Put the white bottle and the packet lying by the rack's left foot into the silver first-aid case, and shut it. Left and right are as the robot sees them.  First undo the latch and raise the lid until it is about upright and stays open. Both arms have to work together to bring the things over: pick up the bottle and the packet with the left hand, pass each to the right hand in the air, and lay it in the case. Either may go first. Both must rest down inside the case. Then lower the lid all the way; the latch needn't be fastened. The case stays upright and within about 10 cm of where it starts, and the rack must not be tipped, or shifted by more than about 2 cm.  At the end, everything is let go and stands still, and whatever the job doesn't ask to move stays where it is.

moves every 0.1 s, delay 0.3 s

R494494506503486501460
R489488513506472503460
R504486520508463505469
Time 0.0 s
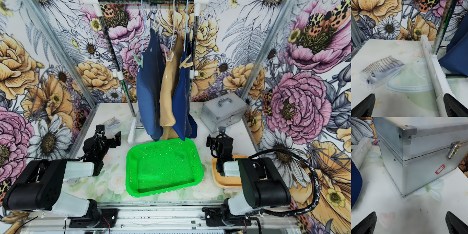C550 R565679362514538591599491489094 L405673365505528596600493497093

R516480527511458507489
R530473534514459508494
R535469534516460508500
R533474530514466507500
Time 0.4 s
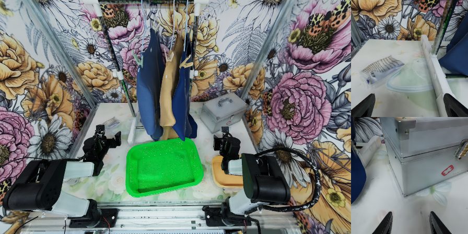C550 R569681365495539592600497506047 L405673365505528596600493497093

R530481524510472506500
R522487518507481503500
R520489516505489501500
R510493509503493500500
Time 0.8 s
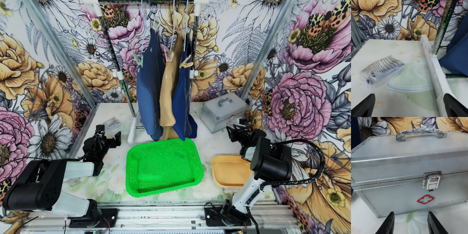C550 R588674378468524592595503532045 L405673365505528596600493497093

R504497505501495500500
R501500501500497501500
hold
R502500501
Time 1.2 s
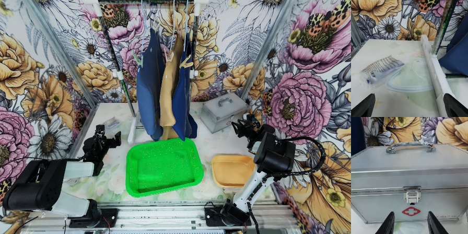C550 R594671383459518589591502541045 L405673365505528596600493497093

R502500502
R502499502
R502499501
hold
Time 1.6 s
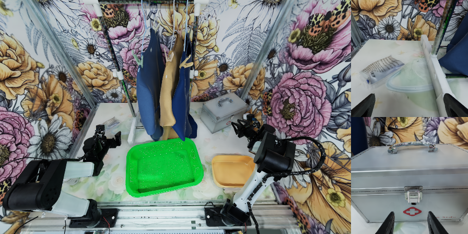C550 R593671383457518589590502543045 L405673365505528596600493497093

hold
hold
hold
hold
